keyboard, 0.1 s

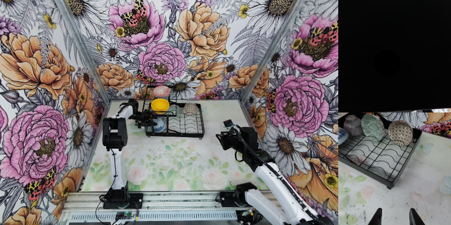R 285 688 416, -36 54 76, 90 0 43, 31. L -92 781 580, 87 49 5, -5 -1 100, 48. Camera 892, 0 77 64, 100 0 0

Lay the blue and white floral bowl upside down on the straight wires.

L> f2 w1 x30
